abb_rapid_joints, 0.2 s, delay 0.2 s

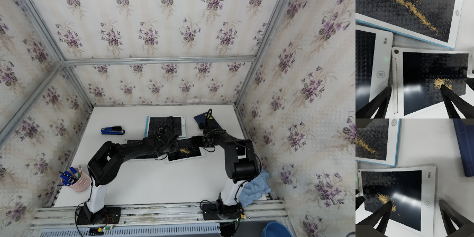R joints 4 104 59 -26 -18 1, 371 -220 28, 30 34 -89, 16 -94 -31, 90. L joints -48 120 84 -29 -9 -59, 341 -42 33, 40 -20 -89, 16 -95 28, 90. Camera -125 -70 894, 63 -3 -77, -3 -100 1
T_ROB_R: MoveAbsJ [4.0,103.9,59.4,-26.3,-18.2,1.2], vmax, fine, tool0;
T_ROB_R: g_MoveTo 90.4;
T_ROB_L: MoveAbsJ [-48.3,119.8,84.2,-29.5,-9.0,-59.0], vmax, fine, tool0;
T_ROB_L: g_MoveTo 90.4;

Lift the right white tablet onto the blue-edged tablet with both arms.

T_ROB_R: MoveAbsJ [3.6,102.9,57.5,-25.3,-17.4,1.6], vmax, fine, tool0;
T_ROB_L: MoveAbsJ [-48.4,120.2,82.3,-27.7,-9.7,-59.1], vmax, fine, tool0;
